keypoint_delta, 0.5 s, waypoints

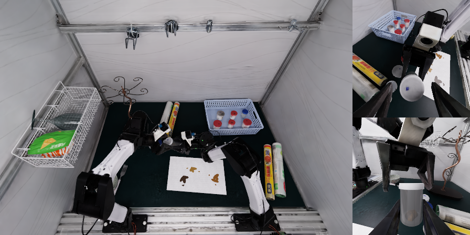R -28 764 423, -99 -10 -7, -7 -6 100, 36. L -49 727 418, 81 54 24, 33 -8 -94, 77. Camera 905, -1 78 62, 100 1 0

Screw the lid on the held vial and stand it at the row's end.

R500499499499500515501502488 L500499500485505539512498463
